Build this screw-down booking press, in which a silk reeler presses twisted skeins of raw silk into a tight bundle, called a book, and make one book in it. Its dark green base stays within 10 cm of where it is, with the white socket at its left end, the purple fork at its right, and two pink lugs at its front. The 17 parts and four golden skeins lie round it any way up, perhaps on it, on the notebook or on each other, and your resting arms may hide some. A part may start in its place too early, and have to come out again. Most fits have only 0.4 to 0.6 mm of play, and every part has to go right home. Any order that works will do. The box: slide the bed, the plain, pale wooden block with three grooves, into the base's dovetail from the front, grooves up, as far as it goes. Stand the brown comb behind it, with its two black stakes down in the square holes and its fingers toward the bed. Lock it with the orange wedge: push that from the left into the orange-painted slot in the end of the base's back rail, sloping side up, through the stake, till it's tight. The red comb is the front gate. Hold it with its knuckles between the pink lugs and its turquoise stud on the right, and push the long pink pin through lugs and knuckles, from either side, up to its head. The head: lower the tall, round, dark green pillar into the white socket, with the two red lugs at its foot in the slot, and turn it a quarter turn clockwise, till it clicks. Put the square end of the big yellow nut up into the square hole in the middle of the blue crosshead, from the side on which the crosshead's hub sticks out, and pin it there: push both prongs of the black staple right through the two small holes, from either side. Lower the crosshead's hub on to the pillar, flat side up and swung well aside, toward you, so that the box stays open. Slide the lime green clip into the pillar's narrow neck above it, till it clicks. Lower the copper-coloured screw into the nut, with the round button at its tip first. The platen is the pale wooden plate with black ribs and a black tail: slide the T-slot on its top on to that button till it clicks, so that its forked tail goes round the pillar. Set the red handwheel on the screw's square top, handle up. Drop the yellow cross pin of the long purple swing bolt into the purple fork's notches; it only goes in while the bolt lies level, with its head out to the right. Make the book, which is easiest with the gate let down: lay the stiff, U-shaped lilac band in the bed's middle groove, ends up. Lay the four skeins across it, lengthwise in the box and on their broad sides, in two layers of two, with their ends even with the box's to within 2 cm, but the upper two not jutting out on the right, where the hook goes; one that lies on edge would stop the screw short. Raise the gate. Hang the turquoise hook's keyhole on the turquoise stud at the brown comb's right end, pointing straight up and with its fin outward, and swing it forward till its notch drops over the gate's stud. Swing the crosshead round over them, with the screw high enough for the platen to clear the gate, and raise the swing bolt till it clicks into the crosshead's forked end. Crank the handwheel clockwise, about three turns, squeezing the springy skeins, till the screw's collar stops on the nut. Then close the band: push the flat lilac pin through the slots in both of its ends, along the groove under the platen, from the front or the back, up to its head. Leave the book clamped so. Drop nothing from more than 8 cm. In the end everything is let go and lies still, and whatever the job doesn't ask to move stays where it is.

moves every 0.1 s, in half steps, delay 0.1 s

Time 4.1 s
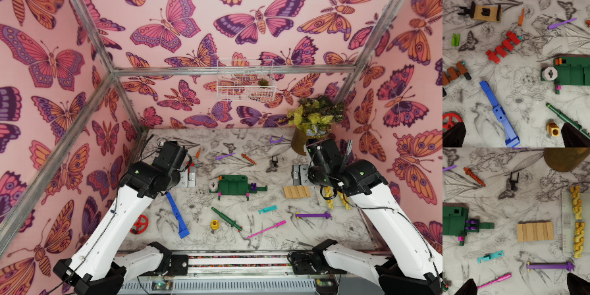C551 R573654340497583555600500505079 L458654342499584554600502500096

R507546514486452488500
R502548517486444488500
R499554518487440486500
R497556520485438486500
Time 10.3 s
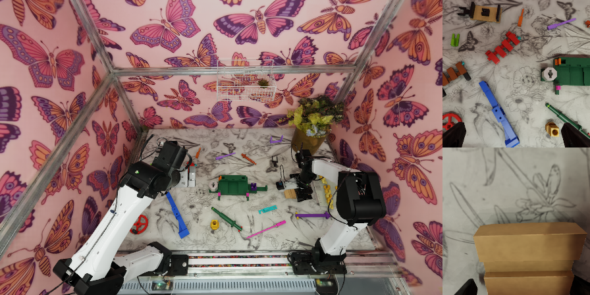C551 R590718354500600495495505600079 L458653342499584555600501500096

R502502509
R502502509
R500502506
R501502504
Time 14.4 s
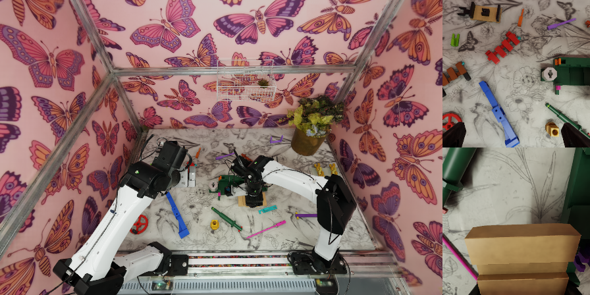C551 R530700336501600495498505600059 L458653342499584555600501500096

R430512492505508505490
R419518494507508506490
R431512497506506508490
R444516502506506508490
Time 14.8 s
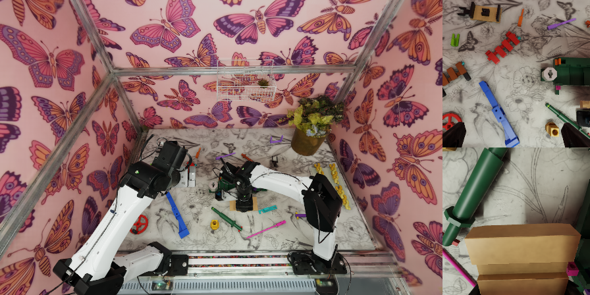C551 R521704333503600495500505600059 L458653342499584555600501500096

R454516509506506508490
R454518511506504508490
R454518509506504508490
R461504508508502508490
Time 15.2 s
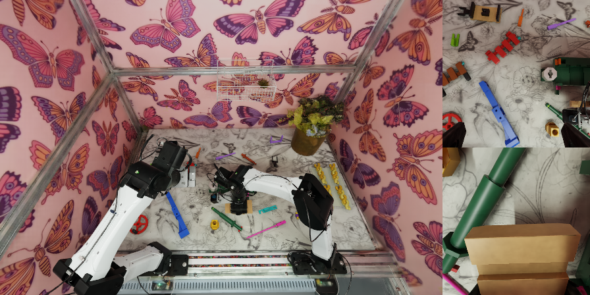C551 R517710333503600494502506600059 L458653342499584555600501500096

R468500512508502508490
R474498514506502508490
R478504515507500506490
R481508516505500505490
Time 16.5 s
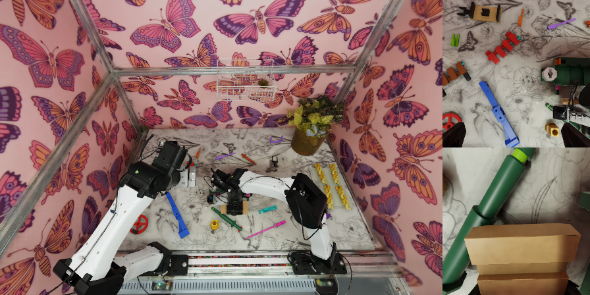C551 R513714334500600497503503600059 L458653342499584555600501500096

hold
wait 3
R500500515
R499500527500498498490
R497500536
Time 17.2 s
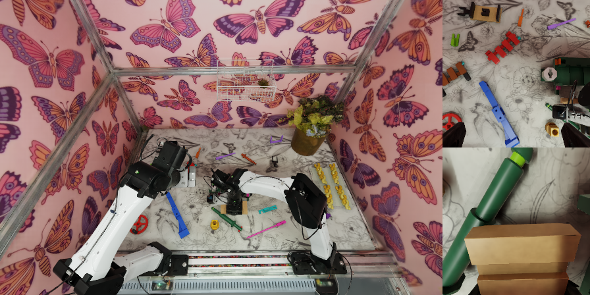C551 R513715335500600497503503600059 L458653342499584555600501500096

R495492542
R497488534
R500488525
R499488520
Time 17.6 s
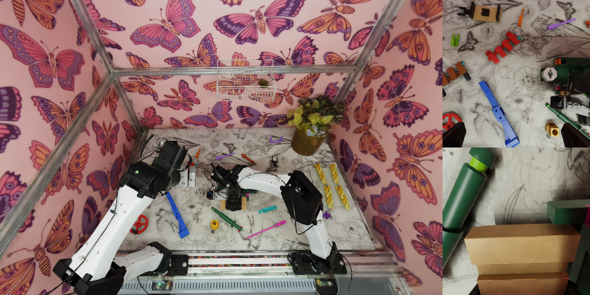C551 R512716340500600497503503600059 L458653342499584555600501500096

R501490521
R499490518
R499490518
R499488518
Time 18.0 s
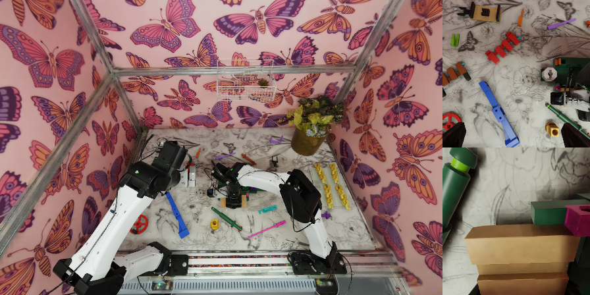C551 R512716343500600497503503600059 L458653342499584555600501500096

R498488514
R499488510
R499490506
R499490504
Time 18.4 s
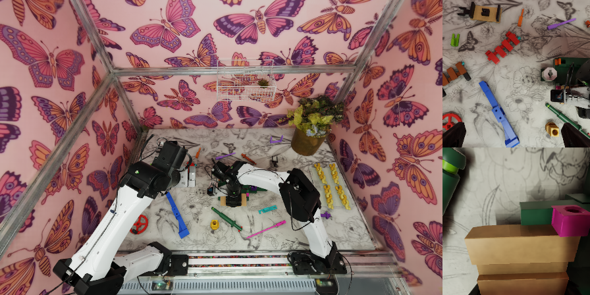C551 R512716344500600497502503600059 L458653342499584555600501500096

R499492504
R500494502
hold
hold
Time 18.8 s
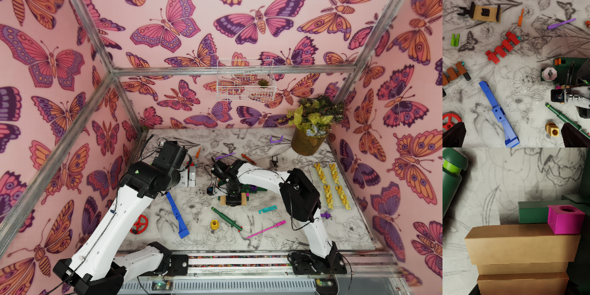C551 R512715345500600497501503600059 L458653342499584555600501500096

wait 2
R501498504
R500498506
R501498511
R501498511
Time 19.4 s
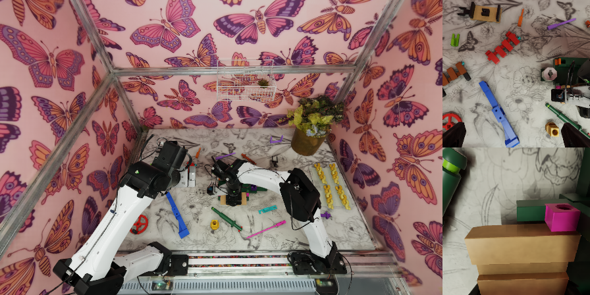C551 R512714345500600497501503600059 L458653342499584555600501500096

R503500513
R500500516
R501500519
R500500523
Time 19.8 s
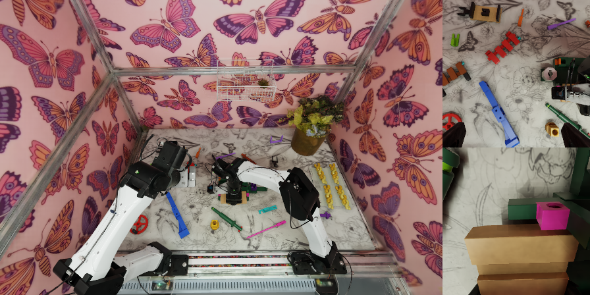C551 R513714347500600496501504600059 L458653342499584555600501500096

R500498523
R500498525
R499498527
R499498527
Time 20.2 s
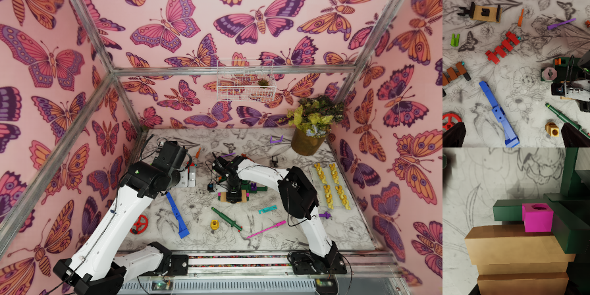C551 R513715349500600495501505600059 L458653342499584555600501500096

R500498525
R500498523
R500498523
R498498522
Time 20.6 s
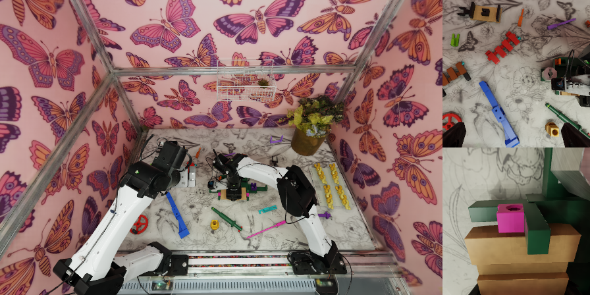C551 R513715352500600496502504600059 L458653342499584555600501500096

R500498523
R501498521
R500498515
R499498510
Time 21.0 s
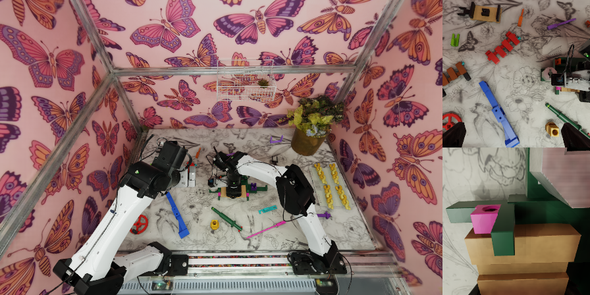C551 R513715355500600497502503600059 L458653342499584555600501500096

R500498506
R501498504
R501498504
R501498504
R501498504
R499498504
R499498504
R499498504
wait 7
R500498502502500500514
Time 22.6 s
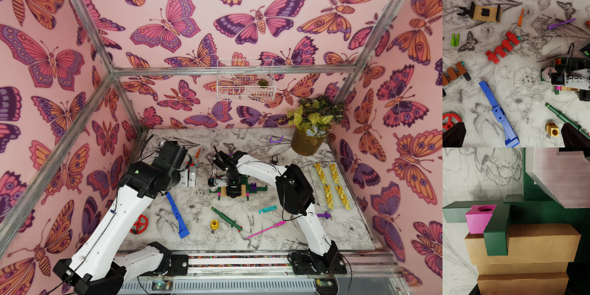C551 R513715355500600496501504600059 L458653342499584555600501500096

R500498502502500500511
R500498502500500500510
R499502496
R499504489
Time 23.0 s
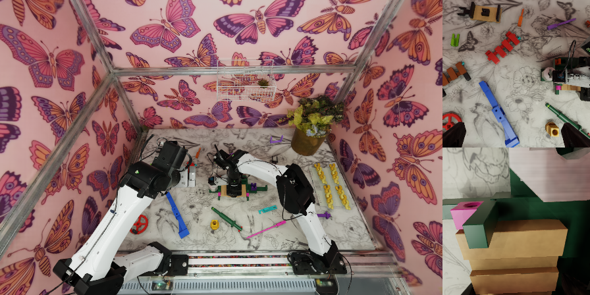C551 R513714357499600498502502600070 L458653342499584555600501500096

R499506489
R499502489506500500500
R501500490513500499500
R505492489525502498500
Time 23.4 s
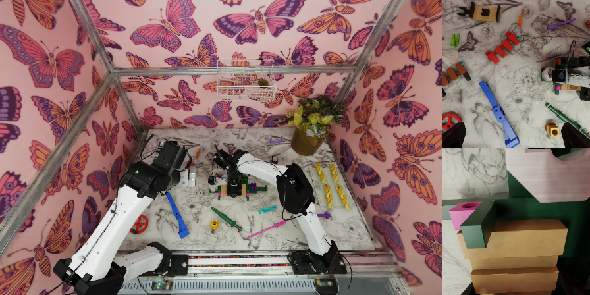C551 R514715357500600499502501600070 L458653342499584555600501500096

R500474492539502502500
R494466499536504505500
R492464506538504506500
R491470512538506506500
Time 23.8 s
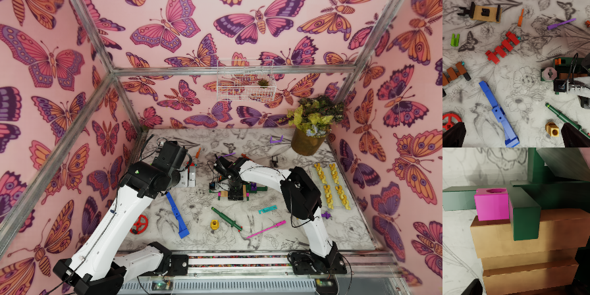C551 R515714354502599511500489599070 L458653342499584555600501500096

R499478512531506502500
R496478517522506504500
R495480526515506506500
R498482524511506505500
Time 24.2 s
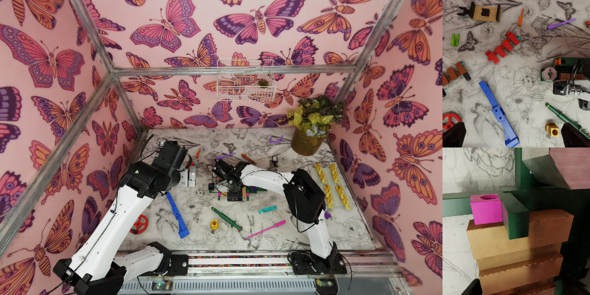C551 R514713355502597522500478598070 L458653342499584555600501500096

R498482524509506504500
R498482524507504504500
R498482531507504504500
R498486531507504504500
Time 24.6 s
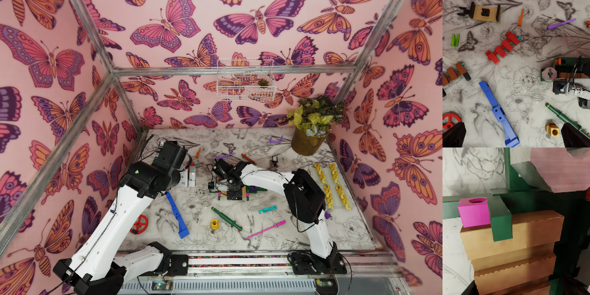C551 R514712357501597524501476597070 L458653342499584555600501500096

R499492529
R500498525
R499500527
R499504527
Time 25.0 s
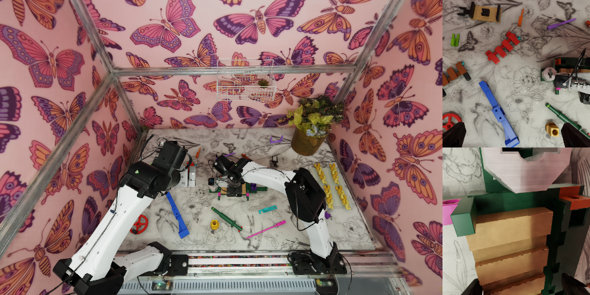C551 R514711360500597526502474597070 L458653342499584555600501500096

R501504521
R501506513
R502506509
R502506509
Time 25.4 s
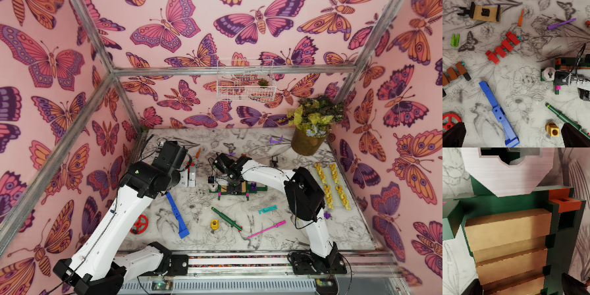C551 R513710362500597526502474597070 L458653342499584555600501500096

R502506509
R502506509
R502506509
R502504509
R502502509
R500500508
R500498508
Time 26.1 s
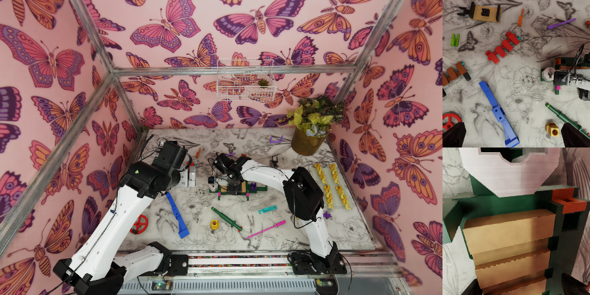C551 R514711362500597525502475597070 L458653342499584555600501500096

R500498508
R500498508
R500498508
R500498508
R500498508
R500498508
R500498506
R500498506
R500498506
R500498506
R500500500500500500500
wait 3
R499490487 L484512504495506503469
R499478473 L469524509493514504469
R501456473 L449540514486524507482
R501432471 L443552514483536510500
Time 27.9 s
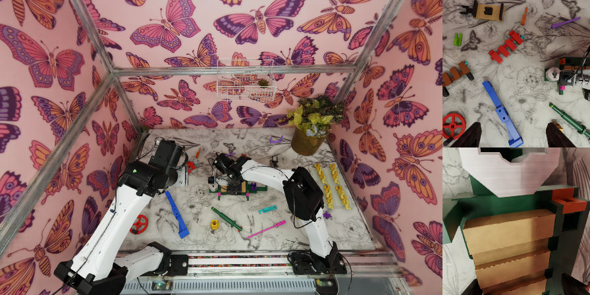C551 R514711362501597525502475597070 L453655343498585552600503500066

R501426471 L462540513486538507500
R508410467499500510500 L467542514486544507500
R516404461499500520500 L464546518486548507500
R521408452496500524500 L463550517484544506500
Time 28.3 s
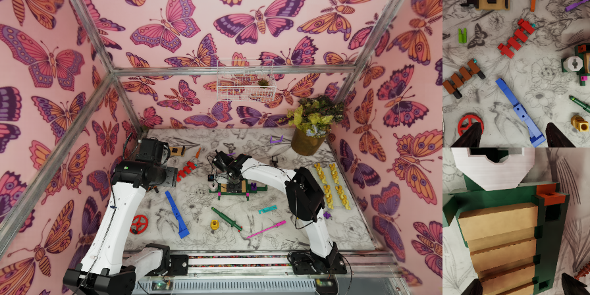C551 R514705363501596529503471596070 L443661346499589545599506489065

R532434438492500531500 L456554518483546508500
R533464428487498536500 L458552520484550506500
R530484425485496535500 L460550519484546506500
R520478431487496542500 L454552519484546506500
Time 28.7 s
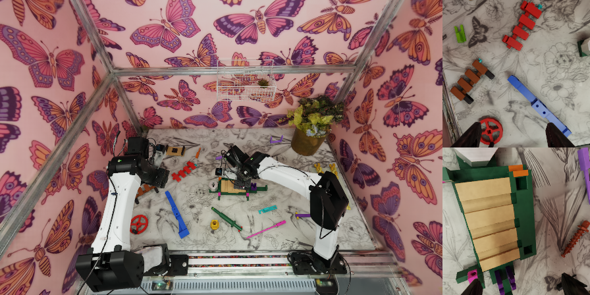C551 R522695361491594534511467594070 L433669349502593536596509473065

R513472435490494547500 L454552517484548506500
R509472434490494547500 L456546518486544505500
R508470436491494549500 L450544518486542505500
R506470436491492551500 L449540522488544507500
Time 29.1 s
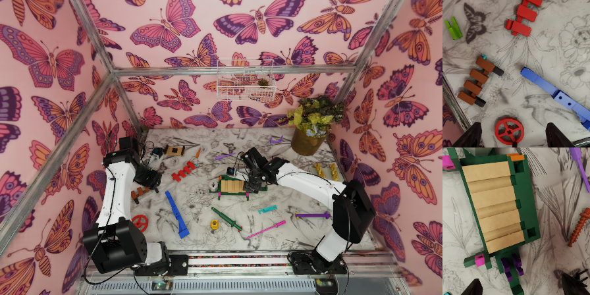C551 R529693358477590536520468593070 L424679351503597524590508456065

R504476435490490547500 L451534522488540505500
R504474435491490549500 L447538521488542507500
R503474433493490552500 L441540520486542507500
R503478433491488549500 L444538517486538507500
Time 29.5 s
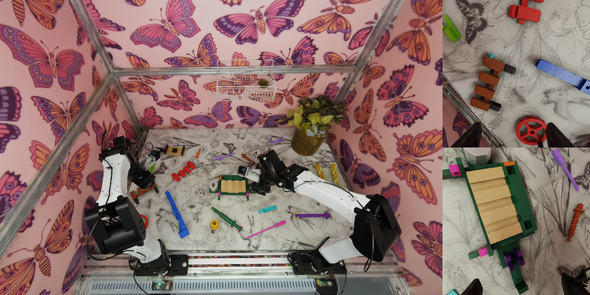C551 R536690354461583540530470591070 L414686355503599516579507439065

R505474433491488551500 L440542518483538508500
R502472435492486554500 L438544515483540510500
R498478434491486549500 L441540514483536510500
R499474430493484552500 L444552508483534508500
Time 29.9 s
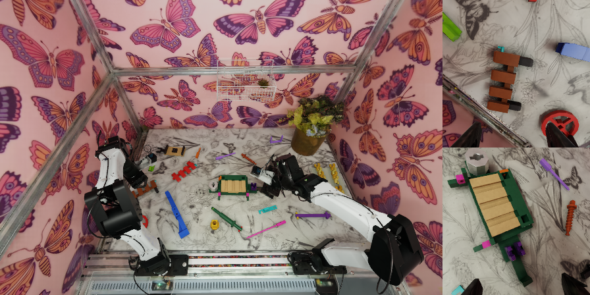C551 R542688352449574544538474589070 L405693358501600508569505428065

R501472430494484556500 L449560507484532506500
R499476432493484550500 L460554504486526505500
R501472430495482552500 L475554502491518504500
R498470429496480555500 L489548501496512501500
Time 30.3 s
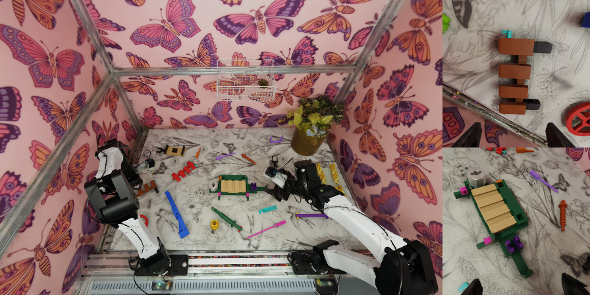C551 R549685349438562548546479586070 L397702360498600501559502419065

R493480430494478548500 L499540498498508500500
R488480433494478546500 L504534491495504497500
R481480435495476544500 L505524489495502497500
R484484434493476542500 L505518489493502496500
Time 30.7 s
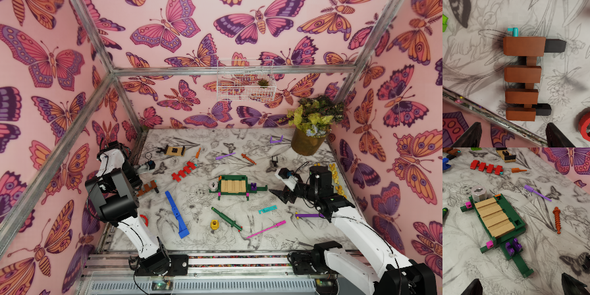C551 R554682346429548552552485584070 L396705361496600503556505418065

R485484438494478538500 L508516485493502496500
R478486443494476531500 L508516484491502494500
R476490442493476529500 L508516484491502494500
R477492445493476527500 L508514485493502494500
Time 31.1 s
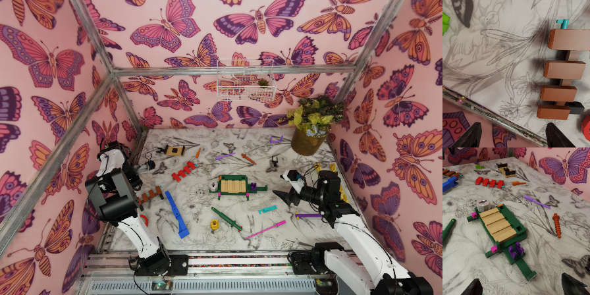C551 R557680344424538553554489584070 L396706362496600503556505417065

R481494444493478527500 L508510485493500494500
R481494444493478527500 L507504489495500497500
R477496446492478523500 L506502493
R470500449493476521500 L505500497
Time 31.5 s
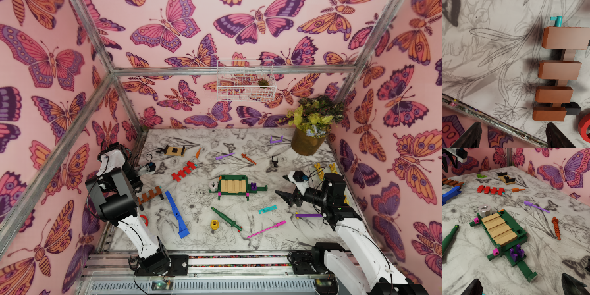C551 R559679342423532554555492583070 L396708360497600500556502417065

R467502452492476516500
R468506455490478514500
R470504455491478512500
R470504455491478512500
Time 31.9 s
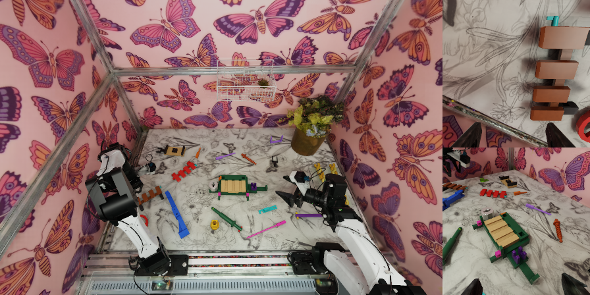C551 R558678342421530553554493584070 L397708360498600499556501417065

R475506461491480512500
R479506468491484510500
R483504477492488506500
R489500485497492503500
